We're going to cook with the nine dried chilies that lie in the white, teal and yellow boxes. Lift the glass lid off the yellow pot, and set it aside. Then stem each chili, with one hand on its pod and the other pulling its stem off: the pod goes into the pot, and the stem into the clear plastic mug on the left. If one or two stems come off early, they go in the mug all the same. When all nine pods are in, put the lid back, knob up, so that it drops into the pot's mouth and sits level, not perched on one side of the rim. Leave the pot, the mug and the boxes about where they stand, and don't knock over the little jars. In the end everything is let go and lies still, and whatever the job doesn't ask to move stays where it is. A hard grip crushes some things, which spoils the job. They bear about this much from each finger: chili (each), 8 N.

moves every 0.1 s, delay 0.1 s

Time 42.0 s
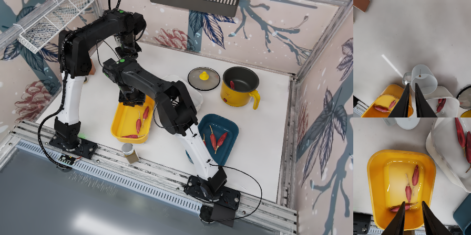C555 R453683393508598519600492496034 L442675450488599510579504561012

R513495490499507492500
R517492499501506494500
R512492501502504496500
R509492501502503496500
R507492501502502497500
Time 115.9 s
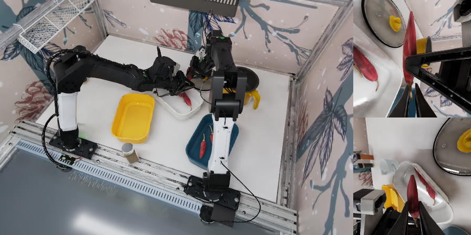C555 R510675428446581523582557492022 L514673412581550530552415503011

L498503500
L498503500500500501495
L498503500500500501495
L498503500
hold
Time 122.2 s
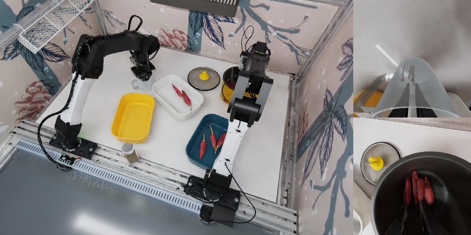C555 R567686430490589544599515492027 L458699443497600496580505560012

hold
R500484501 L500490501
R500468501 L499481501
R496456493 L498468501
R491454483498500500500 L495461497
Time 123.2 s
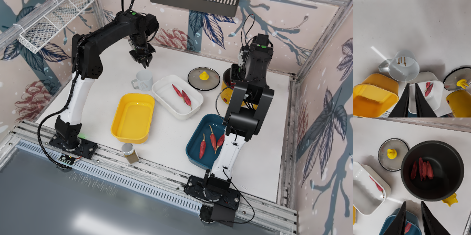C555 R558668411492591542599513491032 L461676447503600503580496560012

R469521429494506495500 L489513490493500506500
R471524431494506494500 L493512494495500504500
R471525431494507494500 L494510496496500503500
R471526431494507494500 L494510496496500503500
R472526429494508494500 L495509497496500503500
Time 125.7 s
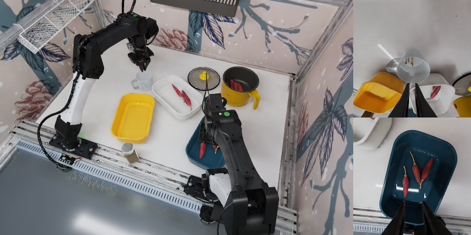C555 R531683352507596529598499479034 L458679444497600496580505560012

R490511510500502500500
R480521519500504500500
R481534520500504500500
R488540518501505501500
R497535514504506501500
R498525515507504501500
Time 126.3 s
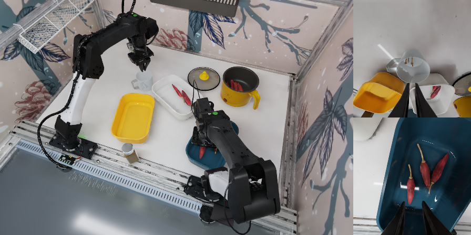C555 R526695353507597522598497479034 L458679444497600496580505560012

R497513516507503501500
R498505513506502501500
R498499511505501500500
R499499508503501500500
R499499505
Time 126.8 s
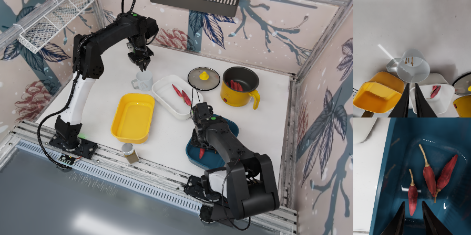C555 R526700356507596526597499477034 L458679444497600496580505560012

R500499504
R500500503
R500500502
hold
hold
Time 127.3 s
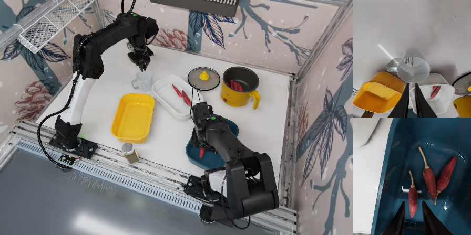C555 R526700357507596528597500475034 L458679444497600496580505560012

hold
R500506500
R500512500
R500518499
R500521498
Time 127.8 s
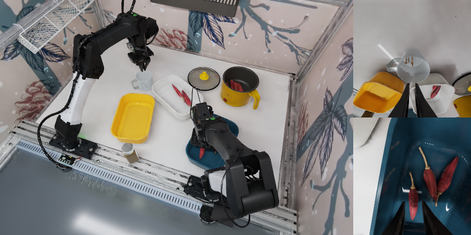C555 R526702357508596528597499475034 L458679444497600496580505560012

R500518500
R500514502
R499508503
R499504503
R499502502
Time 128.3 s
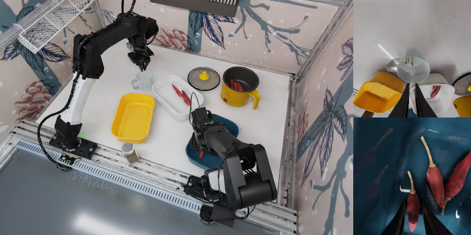C555 R526708357508596527597499475034 L458679444497600496580505560012

hold
R500502498
R501502497
R501502497
R500501498
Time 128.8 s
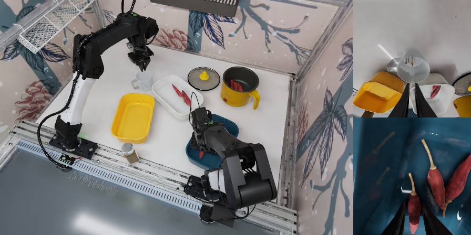C555 R526708357508596528597500475034 L458679444497600496580505560012

hold
hold
R500500500500500500485
R500500500500500500485
R500500500500500500491
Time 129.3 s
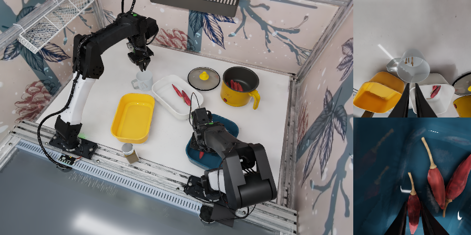C555 R526708357508596528597500475025 L458679444497600496580505560012

hold
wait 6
R500487500
R500474500
R500453501
R499439503
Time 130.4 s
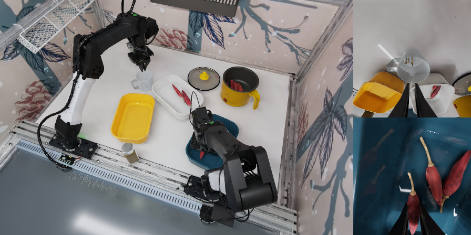C555 R526705357508596527597499475021 L458679444497600496580505560012

R497439511500499503500 L521493492504508485535
R496448515498498506500 L542485484507517471535
R489464534497495513500 L560476478511524458518
R483475551497493519500 L578469481515528449500
R475481568500490524500 L586471484516530446500
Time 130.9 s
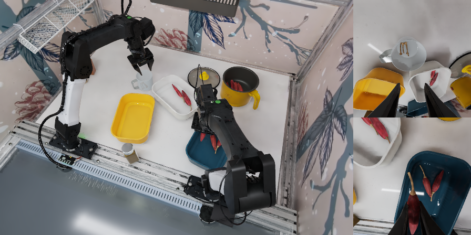C555 R525684367502595531596506474021 L463674436518598499585485550046

R470480579504488528500 L588474485516531445500
R467476586508488530500 L586476486515530447500
R466474589510488531500 L583473485515529448500
R465474588510488531500 L576476489514524457500
R465474586509488532500 L568481492512518466500
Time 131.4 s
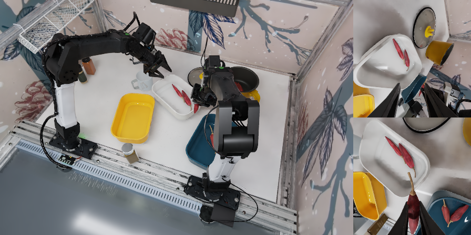C555 R517680398472591529592534482021 L488669427568573497572434520046

R473478558507490524500 L548486497509512477500
R481483529505493516500 L529500500504508486500
R487488504503495510500 L515507502501504492500
R491489501503496507500 L510507502500503494500
R493490501503497506500 L508509502500503496500
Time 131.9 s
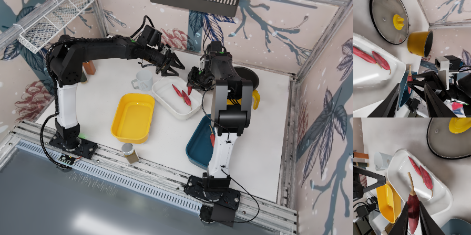C555 R511677416453583531584552489021 L500663425582557494558418505046

R494490502503497505500 L507511500499503497500
R496492502502498504500 L505512500499502498500
R498493502502499502500 L503509500
R499494502 L502502501
R500495502 L502497501
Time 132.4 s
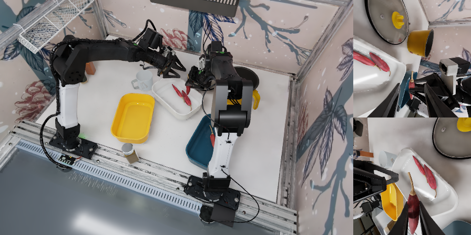C555 R509675415448580530582557492021 L502666425583555492555417505046

R500496502 L501497501
R500497502 L500498501
hold
hold
hold
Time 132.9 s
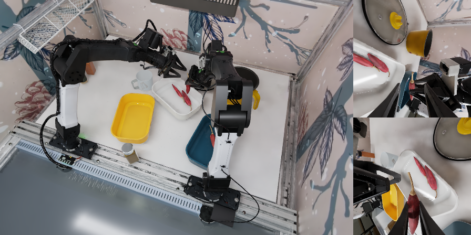C555 R509674416448579531582557492021 L502666425584554492554416504046

hold
L508504498
L517509496
L523513495
L527513495
L524508497
L520502501502499499500
L513498504503498498500
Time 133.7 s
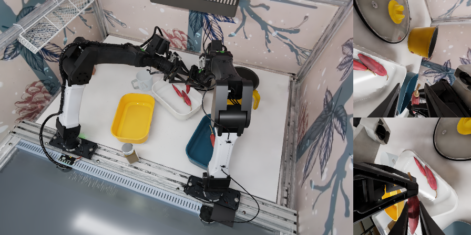C555 R509674416448579531582557492021 L509672423583555490556417505046

L509497505503498499500
L506497503
L505498502
L505499501
L504499501
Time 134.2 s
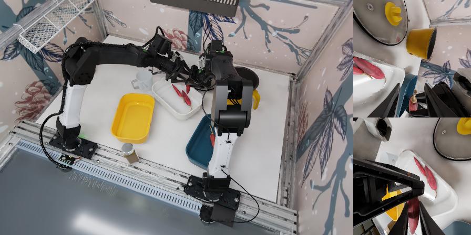C555 R509674416448579531582557492021 L511672423583555492555417505046

L504499501501499499460
L503499501501500499460
L501499502501500499481
hold
hold
